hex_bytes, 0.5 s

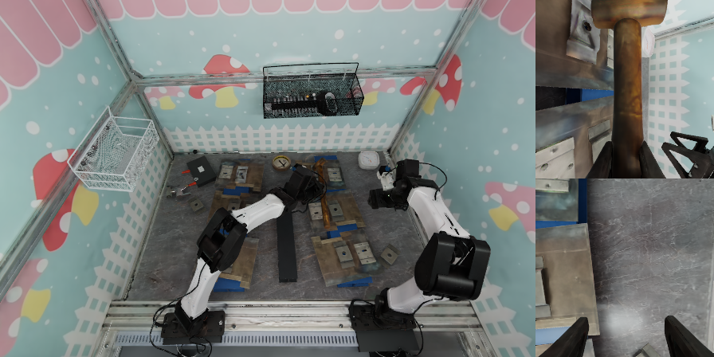R 404 767 469, -2 92 40, 100 0 5, 67. L 191 758 524, 71 50 49, 57 -82 3, 23. Camera 906, -2 80 61, 100 2 0

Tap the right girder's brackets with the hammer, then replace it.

80080080080080080049E6865DC577B5E8C8A66FFF
